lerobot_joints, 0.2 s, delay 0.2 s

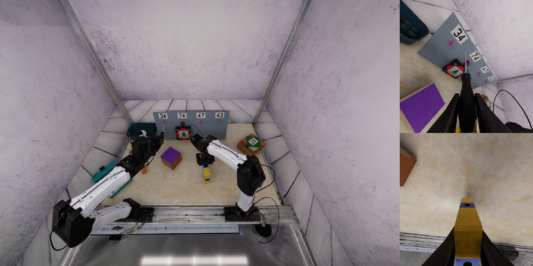R joints 41 100 83 -70 2 31, 260 -96 139, 8 1 -100, 16 -99 0, 30. L joints -26 62 47 -5 -11 -63, 350 168 284, 92 -24 -31, 13 -58 81, 25. Camera -142 -67 893, 66 0 -75, 0 -100 0
{"right_j1.pos": 40.7, "right_j2.pos": 99.6, "right_j3.pos": 83.3, "right_j4.pos": -70.5, "right_j5.pos": 2.2, "right_j6.pos": 30.9, "right_grip.pos": 34, "left_j1.pos": -26.4, "left_j2.pos": 61.8, "left_j3.pos": 47.1, "left_j4.pos": -4.8, "left_j5.pos": -11.5, "left_j6.pos": -63.0, "left_grip.pos": 29}

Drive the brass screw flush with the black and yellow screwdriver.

{"right_j1.pos": 28.6, "right_j2.pos": 102.9, "right_j3.pos": 87.1, "right_j4.pos": -74.5, "right_j5.pos": -17.8, "right_j6.pos": 58.4, "right_grip.pos": 0, "left_j1.pos": -37.8, "left_j2.pos": 66.2, "left_j3.pos": 54.8, "left_j4.pos": -10.5, "left_j5.pos": -18.5, "left_j6.pos": -78.2, "left_grip.pos": 0}
